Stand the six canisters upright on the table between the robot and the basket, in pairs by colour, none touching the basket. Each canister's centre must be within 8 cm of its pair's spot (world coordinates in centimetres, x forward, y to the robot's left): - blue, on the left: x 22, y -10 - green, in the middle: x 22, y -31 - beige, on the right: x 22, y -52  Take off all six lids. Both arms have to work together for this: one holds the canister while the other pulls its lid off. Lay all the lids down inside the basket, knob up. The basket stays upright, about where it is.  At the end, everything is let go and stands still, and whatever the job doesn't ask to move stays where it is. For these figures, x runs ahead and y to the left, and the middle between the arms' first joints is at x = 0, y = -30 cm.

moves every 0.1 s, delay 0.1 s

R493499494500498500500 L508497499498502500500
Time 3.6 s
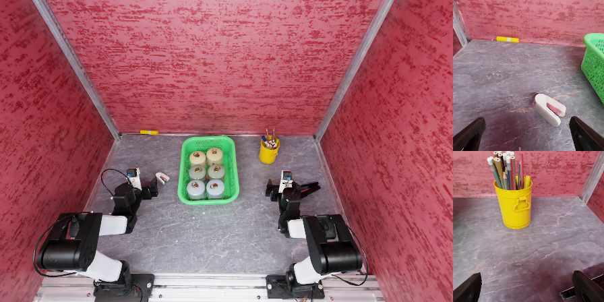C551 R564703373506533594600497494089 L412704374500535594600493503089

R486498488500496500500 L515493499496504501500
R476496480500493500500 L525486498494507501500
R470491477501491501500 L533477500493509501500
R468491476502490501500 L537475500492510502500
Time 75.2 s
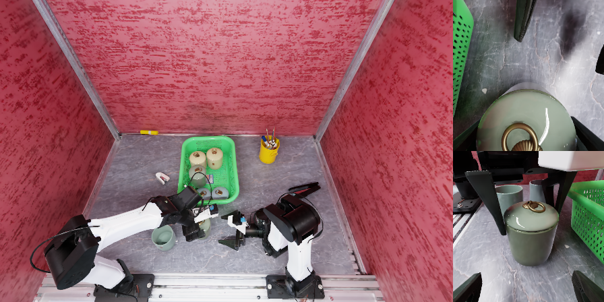C551 R498713321403522509510501600088 L478712325540591511529499404082

L498498498
L498498498
L498498498
L498498498
L499498499
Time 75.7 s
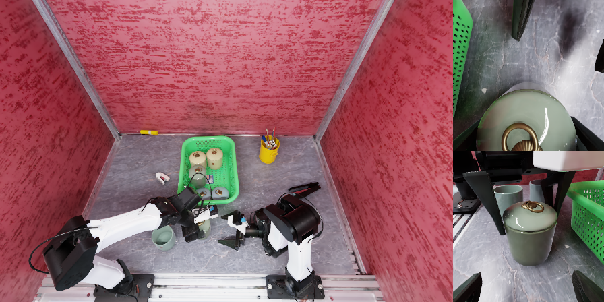C551 R498713321403522509510501600088 L478712325540591511528500404082

L499498500
hold
hold
hold
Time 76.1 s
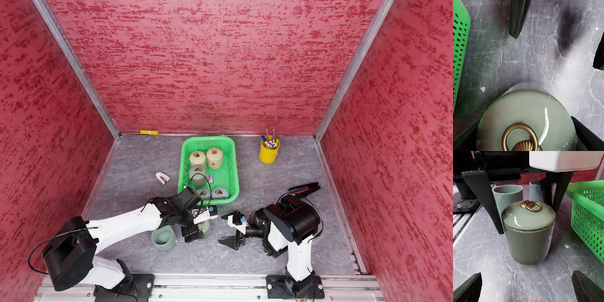C551 R498713321403522509510501600088 L478712324539591511527500404082

L501498501
L501498501
L501498502
L501498502
L501498502
L502498502
L501499502
L501498502
L501499502
L502499501500500499514
L502499501500500499507
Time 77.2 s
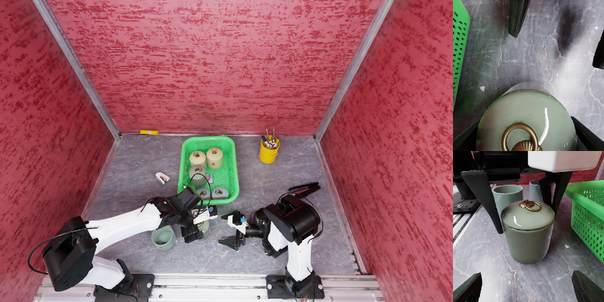C551 R498713321403522509510501600088 L477712324539592510527499404082

L502499501500500499506
L502498502
L502498502
L503498501
R494504499 L503490501
R487507497500498500500 L502483500
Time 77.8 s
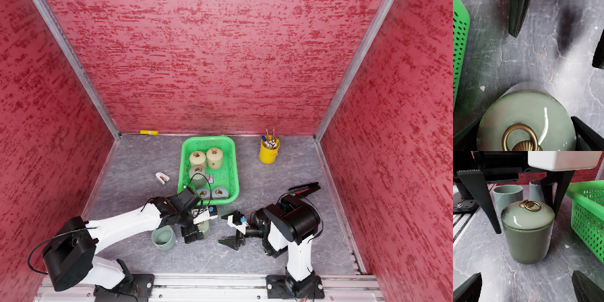C551 R498713321403522509509501600088 L478712324539592510527499404088

R478513498 L502477501502500494500
R474519502498501498500 L501475500503500489500
R471517505498503498500 L501484499503501484500
R472512507498504499500 L500495500503500483500
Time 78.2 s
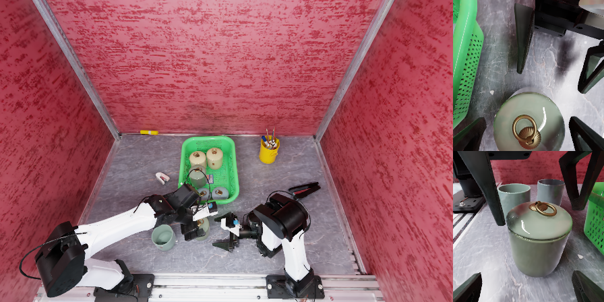C551 R490716319403522504504500600088 L479703325546588514527501404088

R480508508498504499500 L500506499501501487500
R485506508497505499500 L503506500501502490500
R488504507497504498500 L506501502502502491500
R487504505496503498500 L504500502503501492500
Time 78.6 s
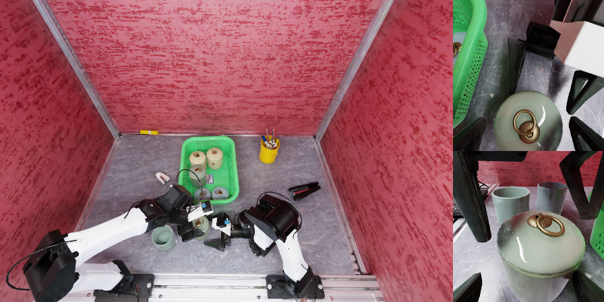C551 R483716321402521506506498600088 L478703325555582515528499404088

R488504504496502498500 L502501501502501494500
R491504503496502498500 L501502501502501495500
R492503503497502498500 L501503501501501497500
R493502504497502498500 L500505500
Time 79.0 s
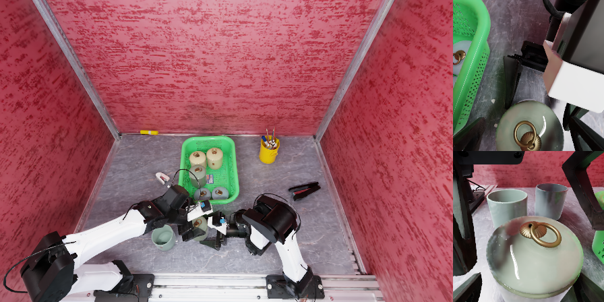C551 R479716321402521507507499600088 L479702325560579516527499404088

R492500505497502498500 L499505500
R492499505497503499500 L499504500
R495500505497503499500 L500502500
R497501504498502499500
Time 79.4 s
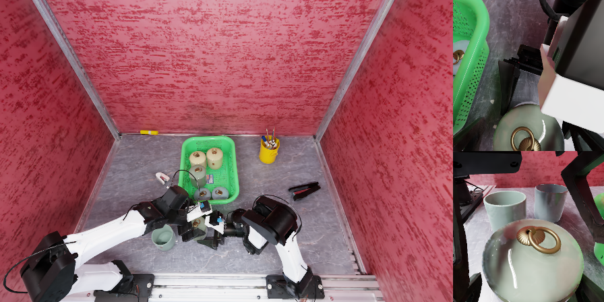C551 R477715322403521507507500600088 L479703325561578516527499404088

R499502504
R499501503
R499501503 L499502499
R500501503
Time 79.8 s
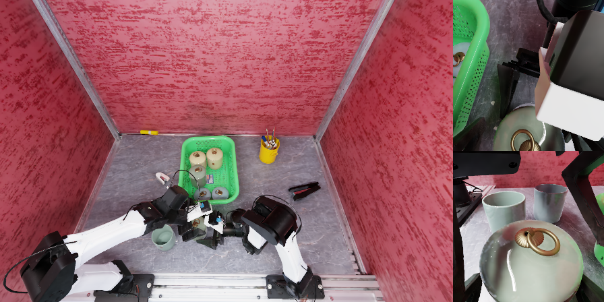C551 R476716322403522508508500600088 L480703325561577516526500403088

R500501503
hold
hold
hold
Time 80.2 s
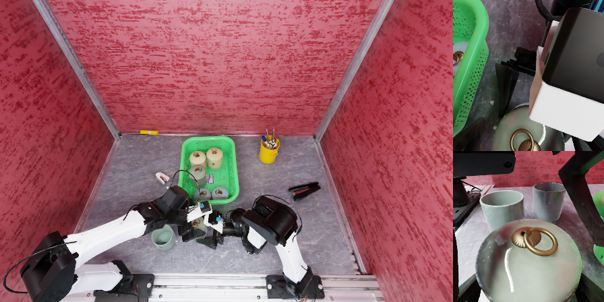C551 R476716323403522508508501600088 L479703325561578516526499403088

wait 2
R497499500 L497499500
R493499500 L494498500
R492499501 L492498500
R491500500 L490500498
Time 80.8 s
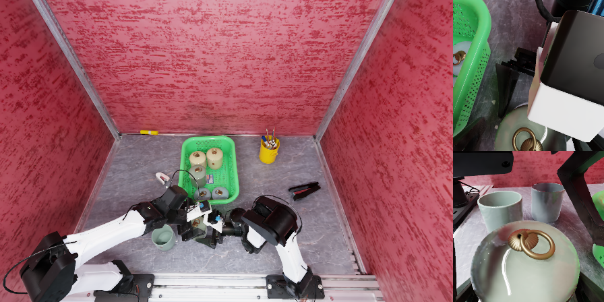C551 R475715323403522509509501600088 L479703326561577517527500404088

R491502499 L490503496
R493503499 L491504495
R496503499 L494503495
R499505499 L496502496
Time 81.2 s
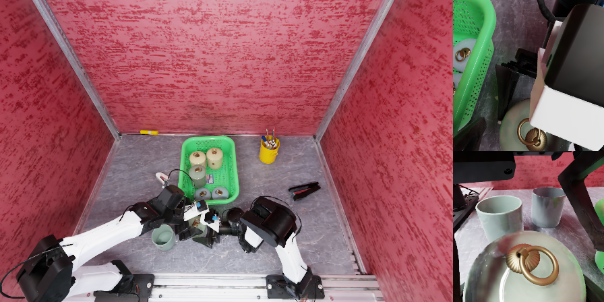C551 R472715323403521509509500600088 L477703326561577518527500404088

R500505498 L497502496
R500504498 L497502496
R500504498 L498502496
R500504498 L498501497
R500504498 L498501497
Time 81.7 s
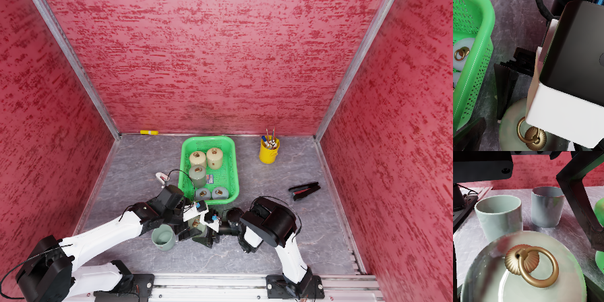C551 R472715324403522509509501600088 L476703326561577517526500404088

R500504499 L499501498
R500504499
R500504499
R500503500
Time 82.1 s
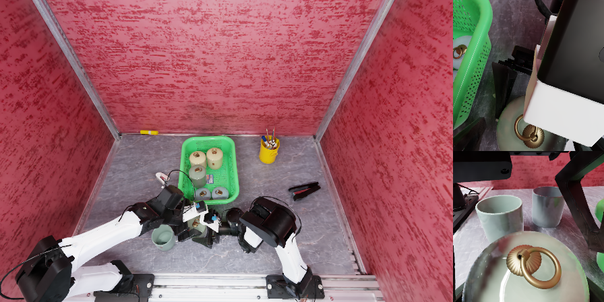C551 R472715323403522509509501600088 L476703325561578516526499404088

R500503500
hold
hold
hold
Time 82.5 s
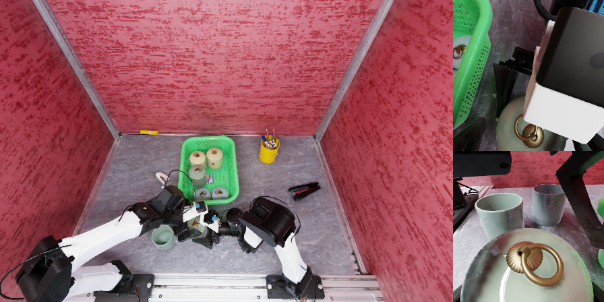C551 R472716323403522508509501600088 L476703325561578516526499404088

hold
hold
R500499500500500500460 L500500500500500500460
R500499500500500500460 L500500500500500500460
R500499500500500500460 L500500500500500500460
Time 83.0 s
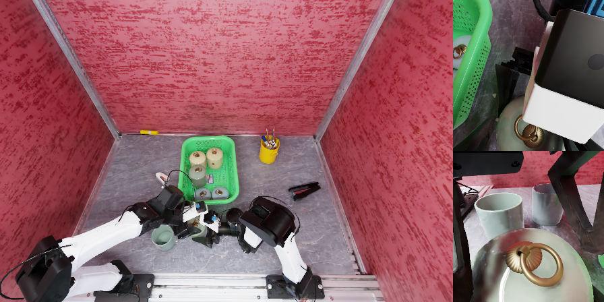C551 R472716323403522508509501600082 L476703325561578516526499404059

R500499500500500500460 L500500500500500500468
R501499500500500500460 L499500501500499500477
L498501502500499501488
L498501502500499501488
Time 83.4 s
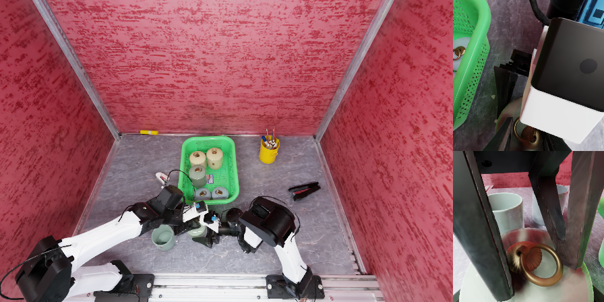C551 R472716323403522508509501600082 L476703325562577515526499403029

L498501502500499501488
L498494500
L497487499501499500490
L492475500501499499490
L487463503502498497490
R503501502 L479458513503494496490
R506506502498502498490 L472459522504490495490
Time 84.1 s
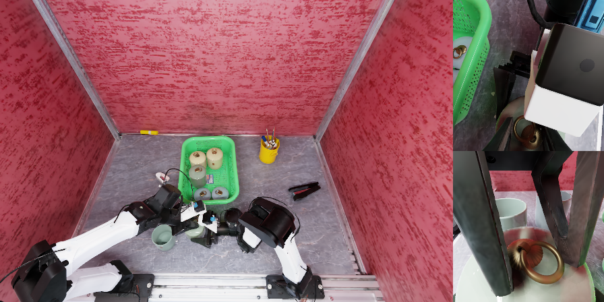C551 R471714322402521507507500600082 L474699325563577515527497404029

R504504501 L474469524502485497490
R501500501 L482476522500482498490
L493477526500479499490
L498474534501475498490
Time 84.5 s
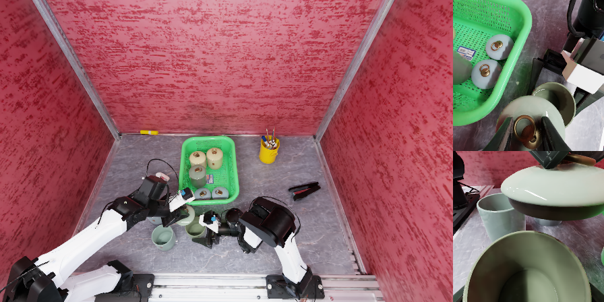C551 R472716322403523508508502600082 L465692332559576527542499409029

L506475543503473497490
L514480547503473497490
L522485549504474496490
L527483550506476495490
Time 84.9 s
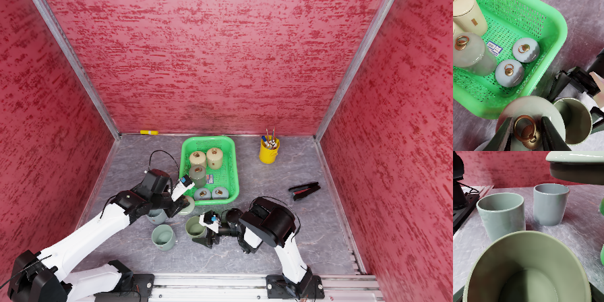C551 R472716322403523508508502600082 L465689341550577539563499422029

L530480552508477493490
L532479553509479493490
R502500500 L533480552509480493490
R503500500 L534481550508481493490
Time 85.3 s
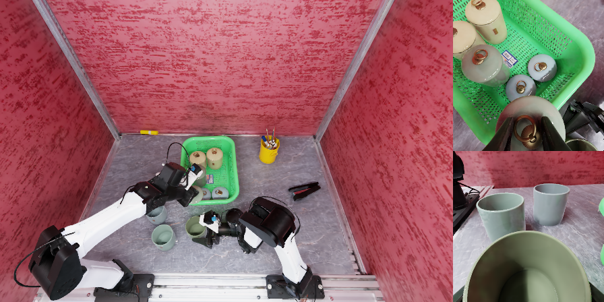C551 R472716323403522508509502600082 L472689354541577549577500436029

R506500500 L533483549508481494490
R507500499 L533484549508481494490
R507500498 L532488548508482495490
R507500497 L531491546507482495490
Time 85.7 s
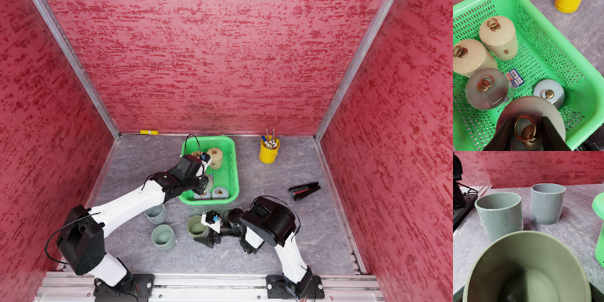C551 R474716323403522510510501599082 L481688366533575557586501449029

R505500496 L530497544507483495490
R504500496 L529502543506484496490
R502500496 L526510539505485496490
R501500495500497499490 L523516537504487497490
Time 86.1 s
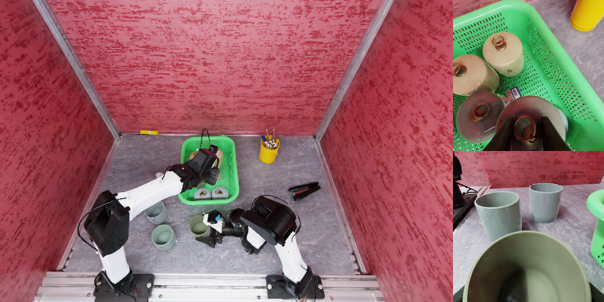C551 R475716324403522511511501599082 L489691378525574563592502462029

R500500495500497499490 L518523530503489497490
R500500495 L516527527502491497490
R500500495 L513529524502492497490
R500500496 L511527524502493497490
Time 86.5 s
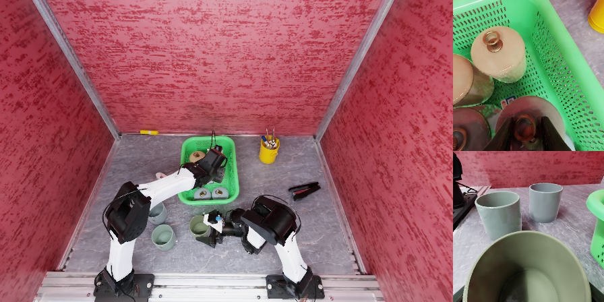C551 R476716323403522510511501599082 L492703385518576562595503470029

R500500496 L510516520504495497490
R500500497 L510512518504495496490
L508509518504494496490
L507510518504493496490
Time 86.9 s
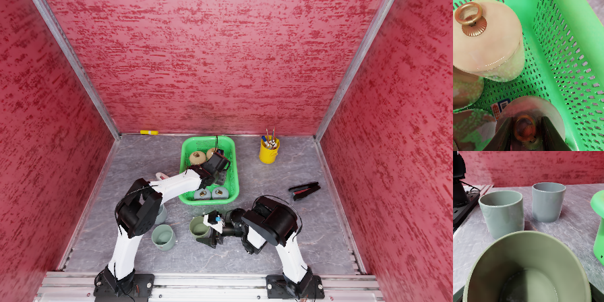C551 R476716323403523508509501600082 L493712387515578561596503472029

L505511517504494497490
L504508515504494498490
L503505513504494498490
L504503512503494498490
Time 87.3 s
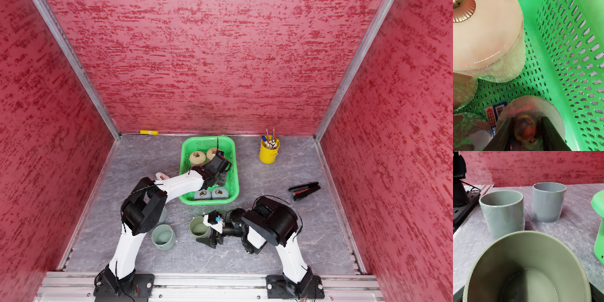C551 R476716323403523508509501600082 L493717388513579560597502475029

L504503511503494498490
L504505510503494498490
L502507508502494499490
L502507507502494499490
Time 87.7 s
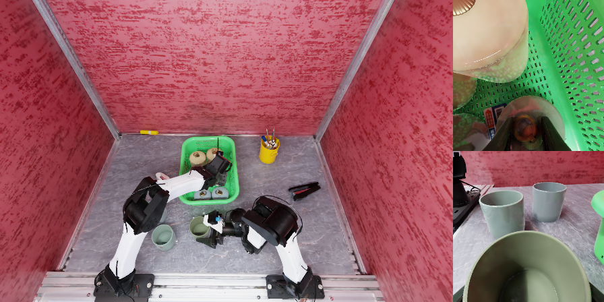C551 R476716323403523508509501600082 L493718389512579560598502478029

L503505507502495499490
L504502508503496499490
L504501507503497499490
L504501507503498499490
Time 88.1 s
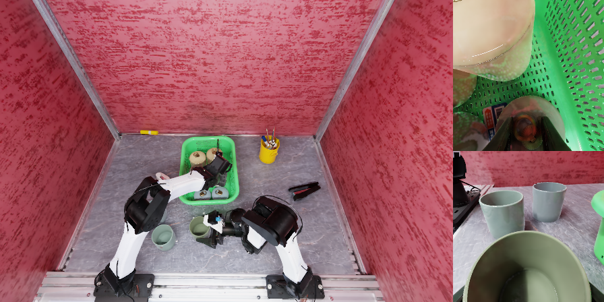C551 R476716323403523508509501600082 L493719389511579560598501481029

L504501507503498499490
L504501507503498499490
L504501507502498499490
L503501505
L502501502
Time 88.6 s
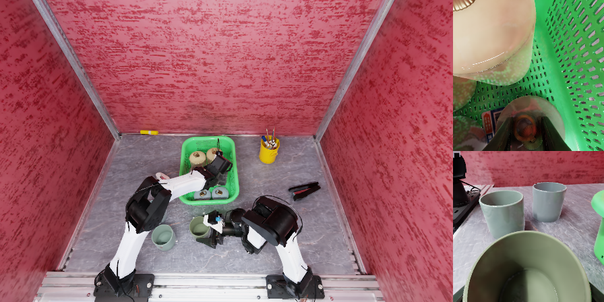C551 R476716323403523508509501600082 L493720391510578562598501482029

hold
hold
hold
R500500500500500500514 L500501499500500501514
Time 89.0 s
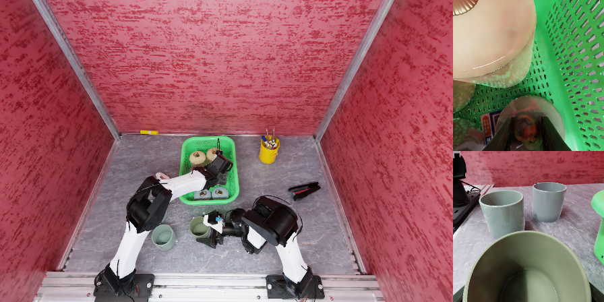C551 R476716323403523508509501600082 L494720391510578562599501483029

R500500500500500500507 L500501499500500501510
R500500500500500500507 L500501499500500500507
hold
R499498501
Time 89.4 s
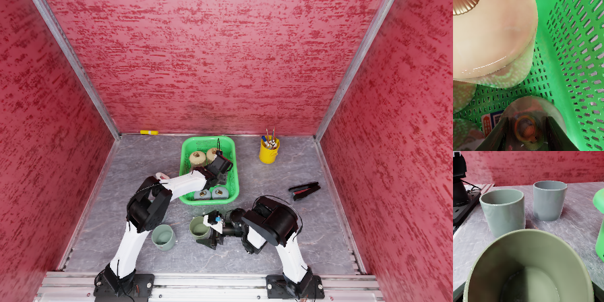C551 R476716322403523508508502600087 L493720391510578562599501484038

R499498501
R500498501
R508498501 L500493499
R516498500501502501500 L499486499501500500500
R527498498501502500500 L497472494500497500500
R532496498502502501500 L495458490499494500500
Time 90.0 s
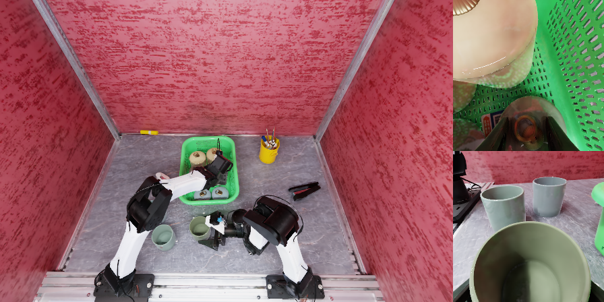C551 R479717322404525508510504599088 L493720391509578562599501484038

R524493499503501502500 L495456490499494500500
R524493498505500502500 L491446486499489499500
R527493496505499502500 L486441482498485499500
R523493497505499502500 L485450483498486500500
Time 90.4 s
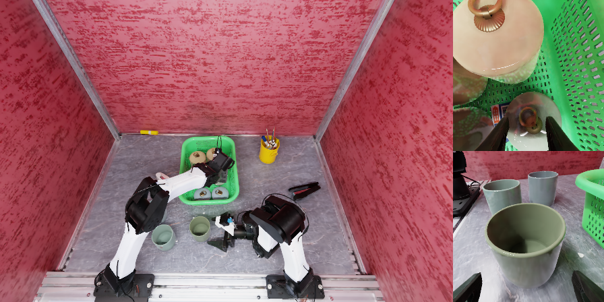C551 R489718321404526512513506599088 L492713390504579561600501491038

R526492498505498501500 L480458482497483500500
R528492498505497500500 L474467480495480501500
R536494498504496498500 L469473480493477501500
R539499497501495495500 L468475480494475500500
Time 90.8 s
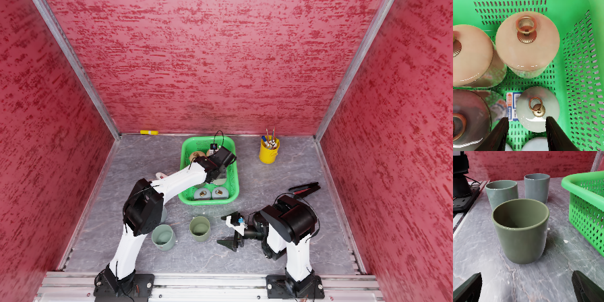C551 R499715322404525515516503599088 L489703387495581558600500508038

R539504495499493492500 L464481482495474500500
R538509491496492491500 L462488484495475502500
R527514486493492492500 L469491487496481502500
R522517484491492493500 L471492492498484502500
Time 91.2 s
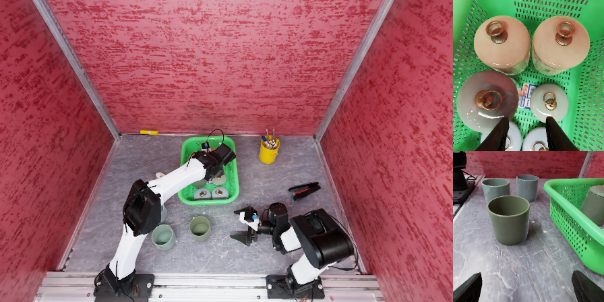C551 R512711326406528518517495598088 L483699383485583553596499529038

R519516484490492494500 L472496495499486503500
R520509489493494495500 L474497496499487504500
R517504491495494496500 L476496497499489504500
R511504487495494497500 L481496497499492504500
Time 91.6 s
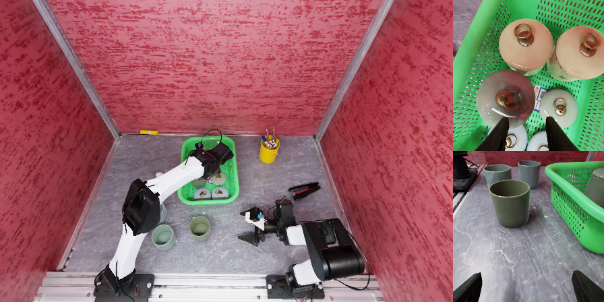C551 R518713326407535514514498599088 L478698383478583551591499541038

R509504487495495498500 L483498497499494504500
R508502489495496499500 L484500497499494504500
R508499493496497499500 L484500497499495504500
R508497495497497499500 L484501497498495504500
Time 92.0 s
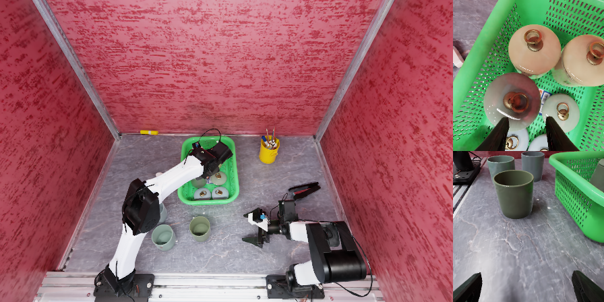C551 R522715324409540511512500599088 L476698383476583551589498546038

R507497495498497499500 L483502497498495504500
R506498495497497499500 L484502497498496504500
R503498495497498500500 L486502496498497505500
R502498496497498500500 L487502496497497505500
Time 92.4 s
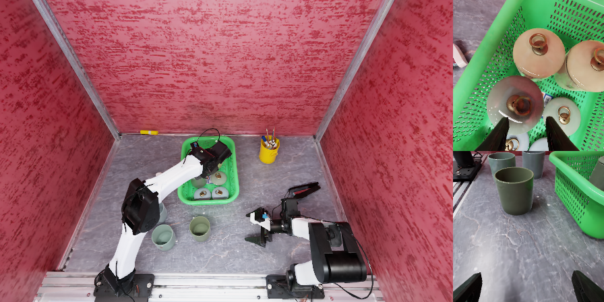C551 R524714324410541510511500599088 L475697384475582551587497548038

R501499496497499501500 L488502495497498505500
R500498498 L489502495497498504500
R500498498 L489501496497499504500
R500498498 L490500497498499504500
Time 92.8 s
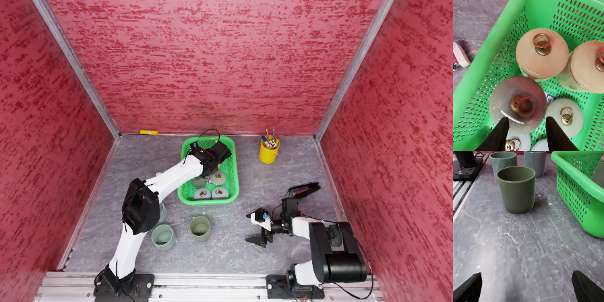C551 R524714323410542509510500600088 L474698383473582550587499549038

R500498499 L493500498499499503500
L496500498
hold
hold
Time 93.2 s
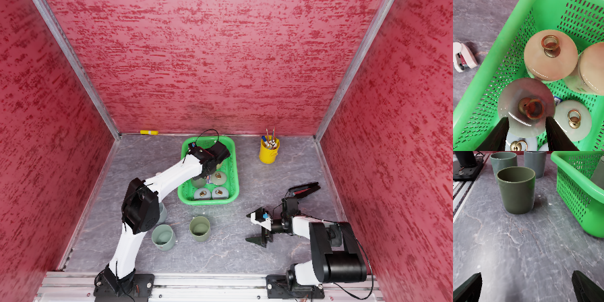C551 R525714323410542508510501600088 L471698383470582548586502550038

hold
hold
hold
hold
